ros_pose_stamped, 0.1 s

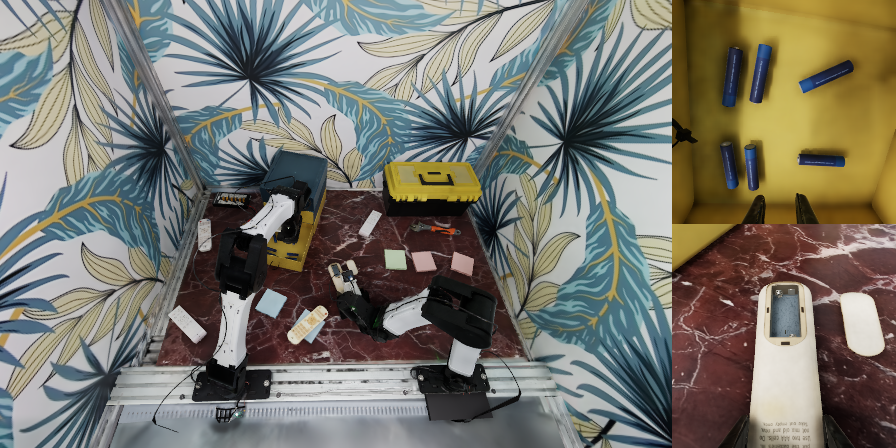R 262 -15 15, 75 25 -61, 33 -95 2, 43. L 434 179 81, 11 13 -99, 99 -13 9, 19. Camera -113 76 901, 60 -6 -80, -3 -100 5
right_pose: {position: {x: 0.2622, y: -0.0146, z: 0.0154}, orientation: {x: -0.884, y: -0.152, z: -0.438, w: 0.066}}
right_gripper: {position: 0.0434}
left_pose: {position: {x: 0.4337, y: 0.1788, z: 0.0809}, orientation: {x: -0.746, y: -0.661, z: -0.083, w: 0.011}}
left_gripper: {position: 0.0186}

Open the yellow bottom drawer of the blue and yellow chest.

right_pose: {position: {x: 0.2631, y: -0.0135, z: 0.0170}, orientation: {x: -0.884, y: -0.149, z: -0.438, w: 0.066}}
right_gripper: {position: 0.0000}
left_pose: {position: {x: 0.4185, y: 0.1839, z: 0.0475}, orientation: {x: -0.745, y: -0.662, z: -0.067, w: 0.053}}
left_gripper: {position: 0.0176}
